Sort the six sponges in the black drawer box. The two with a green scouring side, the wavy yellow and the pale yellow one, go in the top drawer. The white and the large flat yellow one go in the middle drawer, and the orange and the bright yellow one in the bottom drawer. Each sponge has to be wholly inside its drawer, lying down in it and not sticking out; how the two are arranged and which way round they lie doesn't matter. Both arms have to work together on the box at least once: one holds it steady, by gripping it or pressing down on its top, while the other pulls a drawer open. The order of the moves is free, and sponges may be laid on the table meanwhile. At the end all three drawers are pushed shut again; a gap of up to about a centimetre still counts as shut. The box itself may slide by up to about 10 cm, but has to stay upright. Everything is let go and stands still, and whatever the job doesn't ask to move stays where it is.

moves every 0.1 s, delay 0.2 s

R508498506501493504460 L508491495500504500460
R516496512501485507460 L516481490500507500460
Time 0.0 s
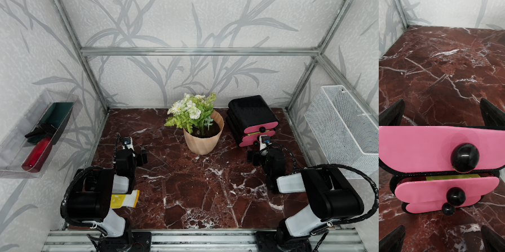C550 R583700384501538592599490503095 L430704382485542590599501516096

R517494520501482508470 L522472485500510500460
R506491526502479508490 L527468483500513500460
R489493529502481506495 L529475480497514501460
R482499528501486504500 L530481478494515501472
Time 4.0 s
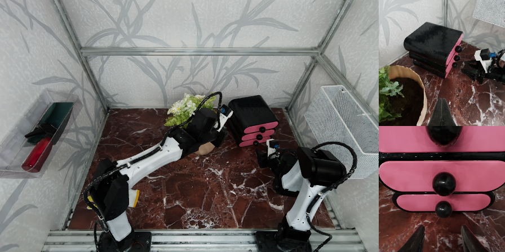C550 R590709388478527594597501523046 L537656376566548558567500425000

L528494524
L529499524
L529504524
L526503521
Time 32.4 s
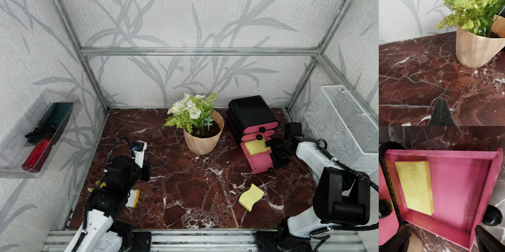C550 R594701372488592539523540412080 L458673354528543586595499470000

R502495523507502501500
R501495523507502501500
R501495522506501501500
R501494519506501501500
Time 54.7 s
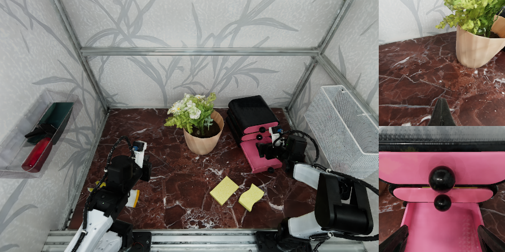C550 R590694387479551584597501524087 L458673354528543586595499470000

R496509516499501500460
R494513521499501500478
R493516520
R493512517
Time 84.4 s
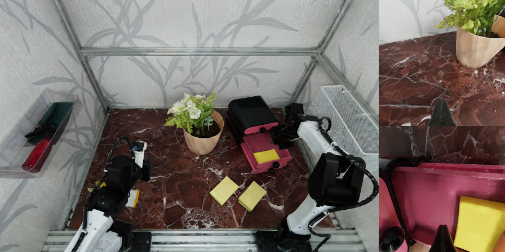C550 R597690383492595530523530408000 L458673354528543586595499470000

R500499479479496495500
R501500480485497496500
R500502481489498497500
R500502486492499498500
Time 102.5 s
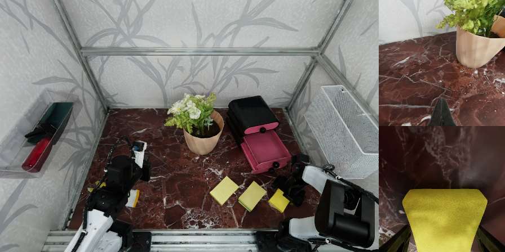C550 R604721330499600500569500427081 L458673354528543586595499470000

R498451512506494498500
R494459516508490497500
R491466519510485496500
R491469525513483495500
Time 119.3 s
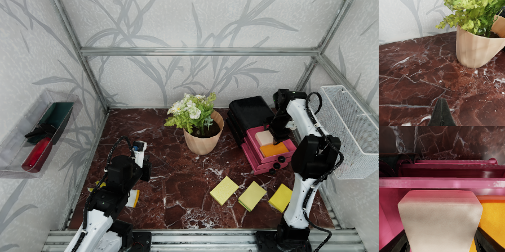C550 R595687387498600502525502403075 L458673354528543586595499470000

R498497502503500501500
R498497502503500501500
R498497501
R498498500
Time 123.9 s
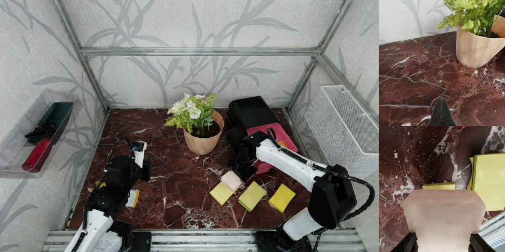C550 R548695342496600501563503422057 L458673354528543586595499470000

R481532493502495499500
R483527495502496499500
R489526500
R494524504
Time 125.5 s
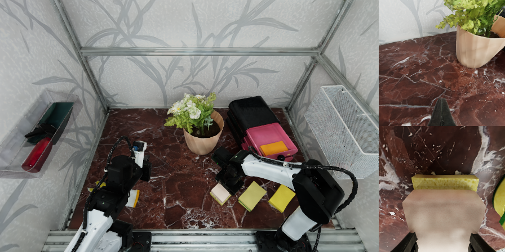C550 R540714338493600503568507427056 L458673354528543586595499470000

R503507501
R503507501
R503506501
R502504500
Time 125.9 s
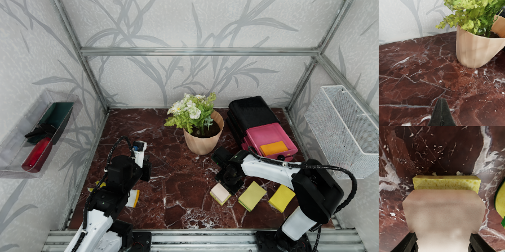C550 R540714339494600503568507427056 L458673354528543586595499470000

hold
hold
hold
hold
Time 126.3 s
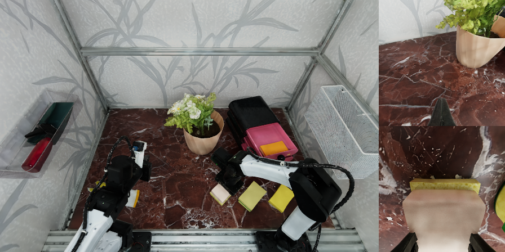C550 R540716339496600504568506427056 L458673354528543586595499470000

R500500500499499500526
R500500500499499500526
R500500500499499500516
hold
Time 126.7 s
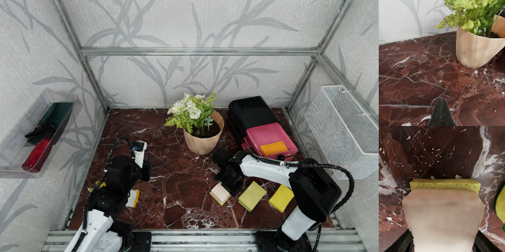C550 R540716339496600504568506427074 L458673354528543586595499470000

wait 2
R500482500
R501465500
R510447503500503501500
R519436504501507502500
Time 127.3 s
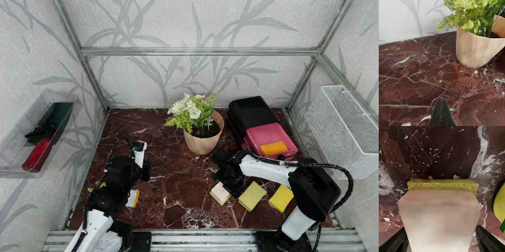C550 R541716338497600503568504427082 L458673354528543586595499470000

R532432503500510501500
R539434500498512499500
R541437497496511498500
R542439495496511498500
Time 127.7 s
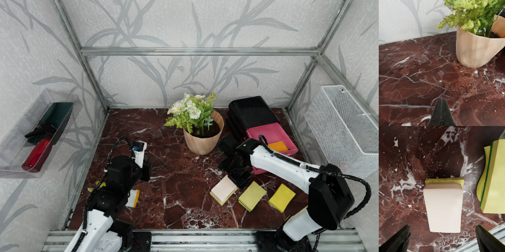C550 R545697342495600505562507422082 L458673354528543586595499470000

R548444495496511499500
R553450495496512499500
R554465495496510499500
R550479494496508499500
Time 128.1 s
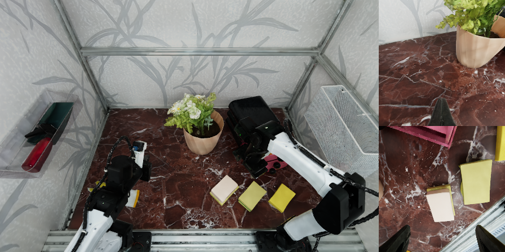C550 R558680345497600504550505414082 L458673354528543586595499470000

R543488495497505500500
R541490498499505500500
R541491501501504501500
R539491503502504501500
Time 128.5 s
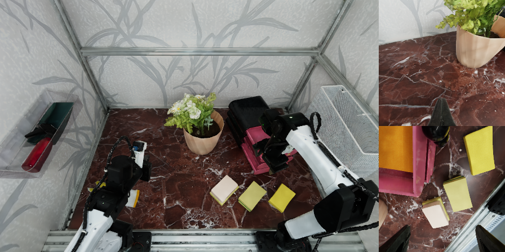C550 R575675346499600499539500408082 L458673354528543586595499470000

R539491505502504501500
R535491506502503501500
R531493506502503500500
R526496505501502500500
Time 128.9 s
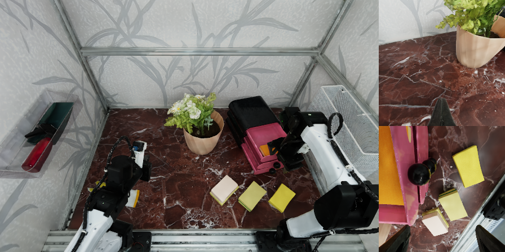C550 R589674347499600499531499405082 L458673354528543586595499470000

R516497503
R511498507
R508499509501500500500
R508500511
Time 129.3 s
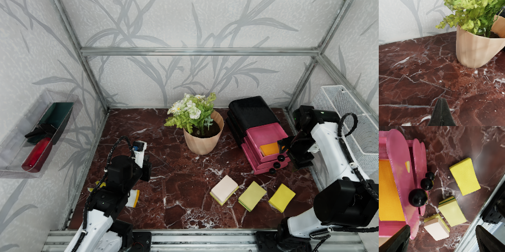C550 R597673348499600499527499404082 L458673354528543586595499470000

R508501511502502500500
R507500511503502500500
R507499512504502499500
R507499513504502499500
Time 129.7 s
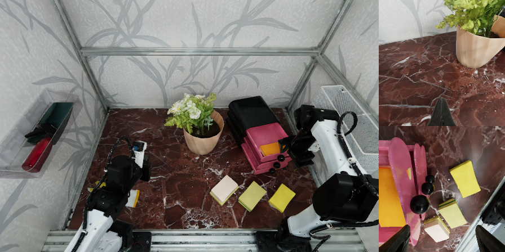C550 R599675350498600497527497404082 L458673354528543586595499470000

R507499513504501499500
R506498511503501499500
R505497508503501499500
R504496507503501499500
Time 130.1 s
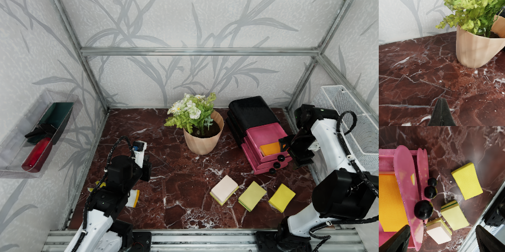C550 R600676352498600497526498403082 L458673354528543586595499470000

R503496506504501499500
R503496506504501499500
R503496505503501499500
R503496504
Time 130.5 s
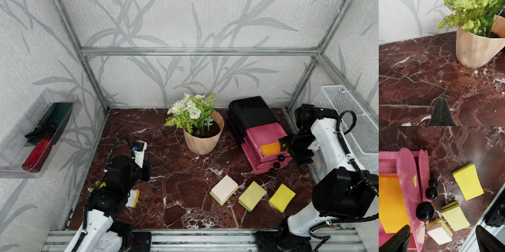C550 R601676352498600497526498403082 L458673354528543586595499470000

R502496503
R502498501
hold
hold
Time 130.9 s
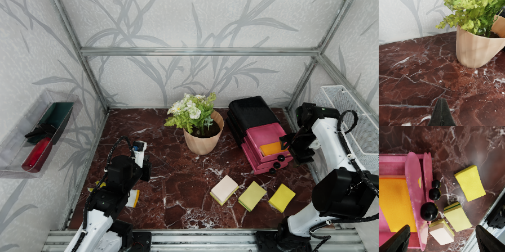C550 R601675354499600500525500403082 L458673354528543586595499470000

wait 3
R500508502
R499516504
R500517500
R501516493
R501512490
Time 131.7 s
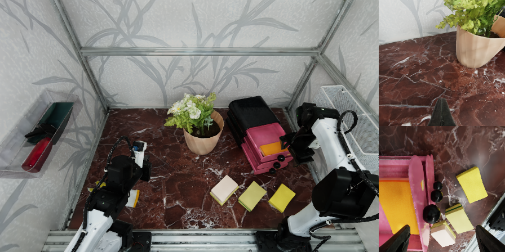C550 R602677355499600501525501403082 L458673354528543586595499470000

R502508488
R501508490
R500510493
R500513495
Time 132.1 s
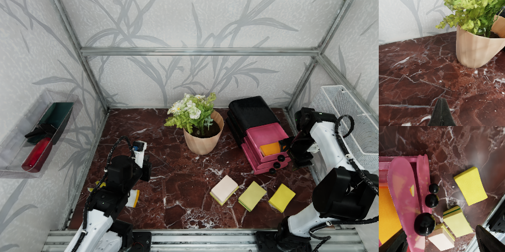C550 R602681353499600499524499403082 L458673354528543586595499470000

R499515495
R499515496
R499515496
R499510496
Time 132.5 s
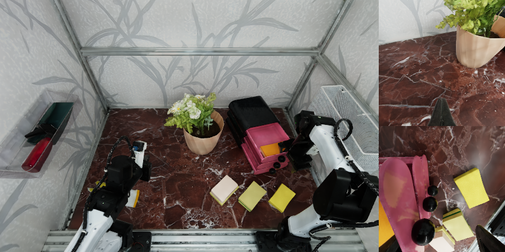C550 R602684352499600500524500403082 L458673354528543586595499470000

R499506496
R498502500
R497502503
R496501507
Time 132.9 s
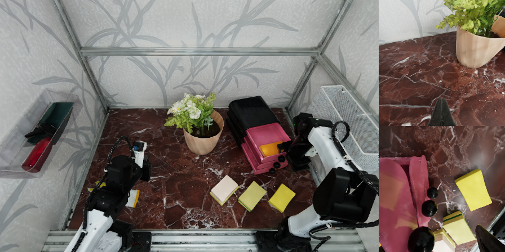C550 R602687352499600500524500403082 L458673354528543586595499470000

R495501511
R495501514
R494501513
R493501513
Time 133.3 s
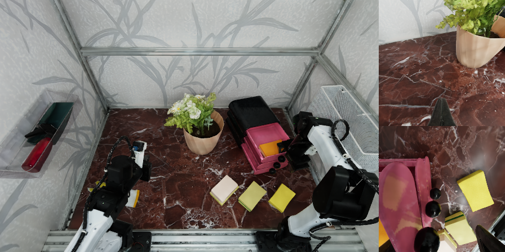C550 R603687354499600501524501403082 L458673354528543586595499470000

R493500512
R494501507
R495502502
R496490497
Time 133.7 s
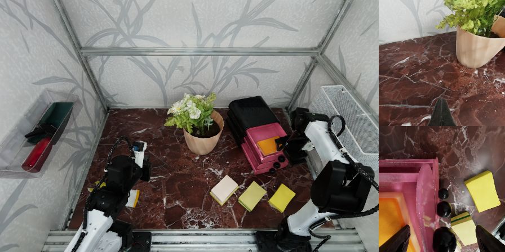C550 R602686359499600502524502403082 L458673354528543586595499470000

R497477496
R497466495
R497463492497500501500
R493479501495499502500
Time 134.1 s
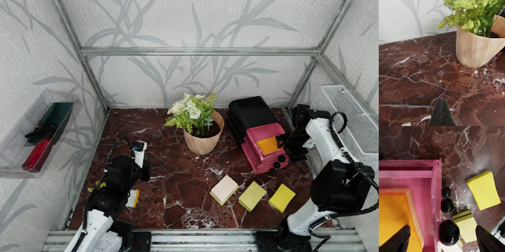C550 R602681361500600504524504403082 L458673354528543586595499470000

R489495513494499502500
R489507512494499502500
R487511515495499502500
R489506515497499502500
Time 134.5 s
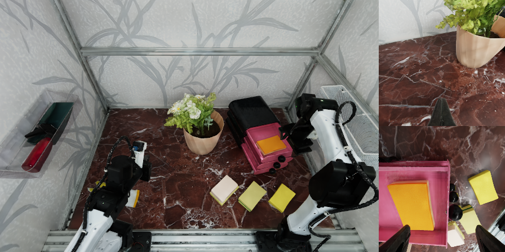C550 R601672365500600505525505403082 L458673354528543586595499470000

R489503520
R490504514
R490505510498499502500
R491504507498500502500
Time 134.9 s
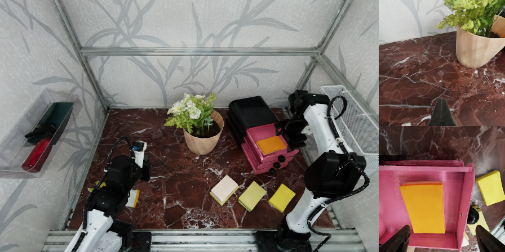C550 R600674371500600504526504404082 L458673354528543586595499470000

R491503509
R490504508498499502500
R490506507497499502500
R490506506497499502500
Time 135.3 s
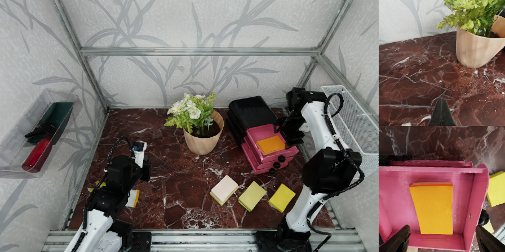C550 R599674375500600505526505404082 L458673354528543586595499470000

R491505507497499502500
R491505505498500502500
R492505502497500502500
R492505499497500502500
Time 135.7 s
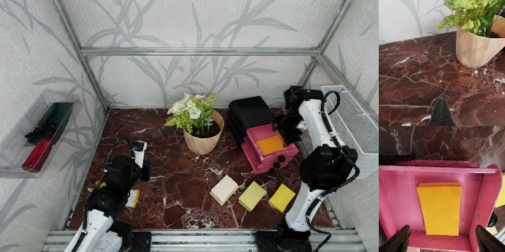C550 R598674378500600506527505404082 L458673354528543586595499470000

R493504499497500502500
R493505499497500502500
R493505499497499502500
R493505499498499502500
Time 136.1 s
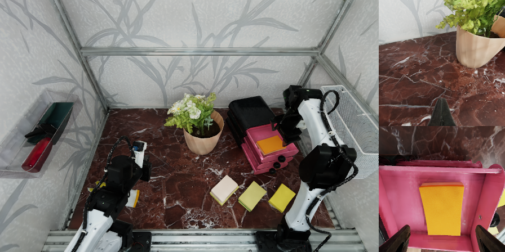C550 R598674378500600505526505404082 L458673354528543586595499470000

R495502499
R498500499
hold
hold
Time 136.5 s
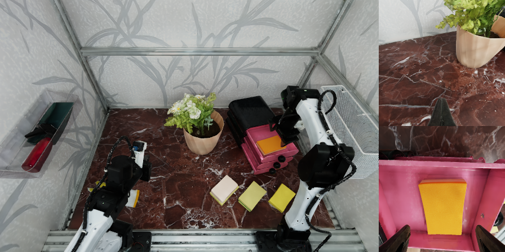C550 R596675378498600504527504404082 L458673354528543586595499470000

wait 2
R499507499499499500493
R498513499498498500493
R497519499497496499495
R496521500497495499500
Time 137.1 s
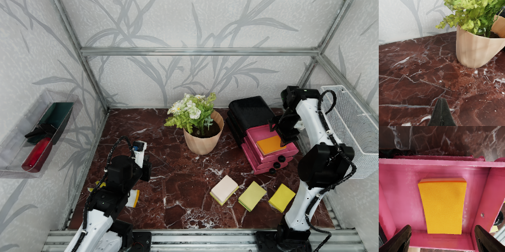C550 R596676378498600503527503404078 L458673354528543586595499470000

R497516502499496499500
R499516503500497499500
R501515504
R501515503
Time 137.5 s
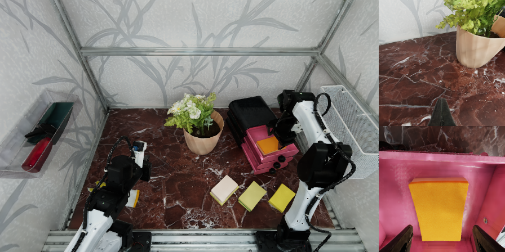C550 R595680377498600499529500404075 L458673354528543586595499470000

R501511503
R501510503
R501510503
R501511502
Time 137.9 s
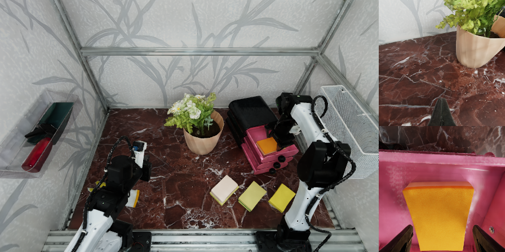C550 R595684377498600499529500404075 L458673354528543586595499470000

R501511502
R501507502
R501504503502498499500
R501502502502498499500
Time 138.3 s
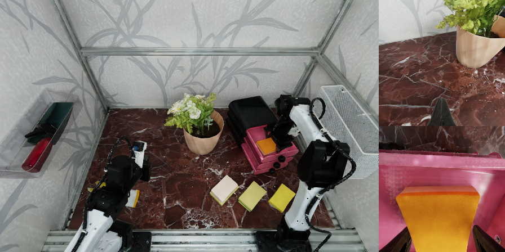C550 R595687377498600498529499404075 L458673354528543586595499470000

R501501501
hold
hold
hold
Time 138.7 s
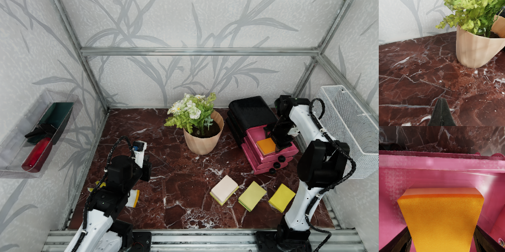C550 R595688378498600499529500404075 L458673354528543586595499470000

hold
R501498500
R501498500
R501497500
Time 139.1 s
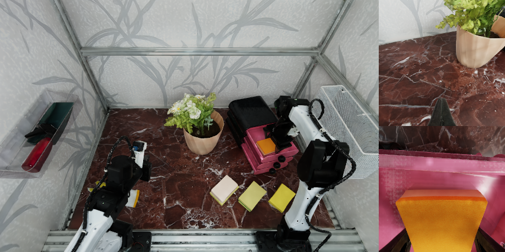C550 R595689378498600499530500405075 L458673354528543586595499470000

R501497500
R501497500
R500497500500500500475
R500497500500500500475
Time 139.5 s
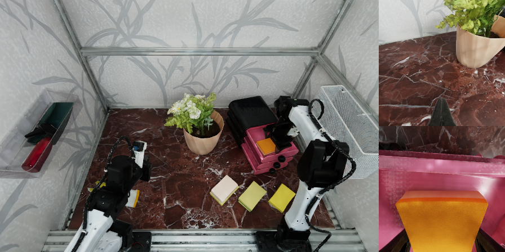C550 R595689378498600499531500405075 L458673354528543586595499470000

R500498500500500500487
hold
hold
hold
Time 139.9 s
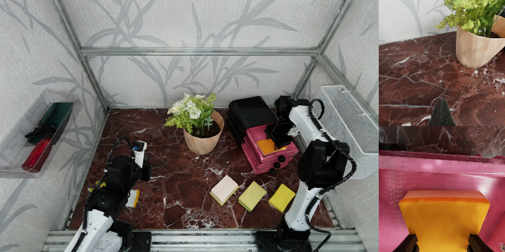C550 R595688378498600500531500405054 L458673354528543586595499470000

R501487498500500500507
R501475497
R502460495504500500500
R502453492507500499500
R504455477506498499500
R507459468506497499500
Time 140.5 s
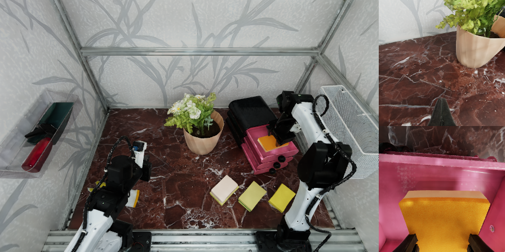C550 R595682378499600502531502405054 L458673354528543586595499470000

R509476459502495499500
R510494454498493499500
R512507452495493499500
R510511469495494500500
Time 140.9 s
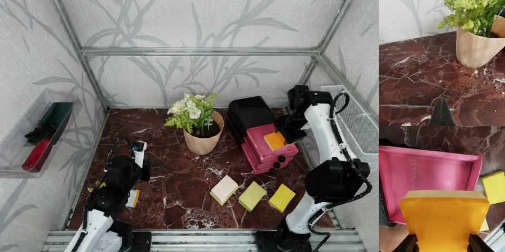C550 R595666369500599513535512407054 L458673354528543586595499470000

R509509472496494500500
R510509470497493499500
R510510460496492499500
R508507471498494499500
